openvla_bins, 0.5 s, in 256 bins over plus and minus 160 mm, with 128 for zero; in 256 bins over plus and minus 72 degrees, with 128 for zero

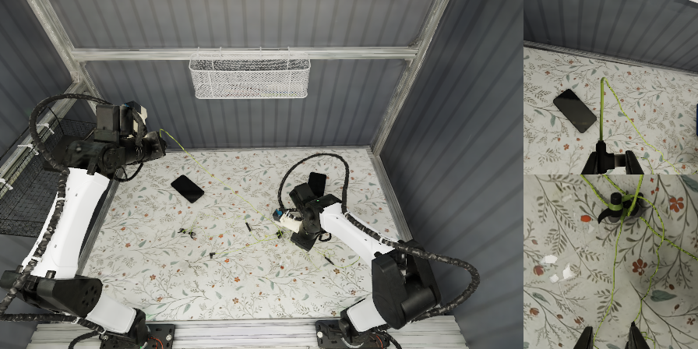R 129 216 853, -10 54 83, 54 -68 50, 26. L -285 -81 737, 15 -19 97, 96 -22 -19, 19. Camera 882, -1 -64 -77

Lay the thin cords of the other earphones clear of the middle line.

117 125 133 127 128 130 69 128 128 128 128 128 128 43
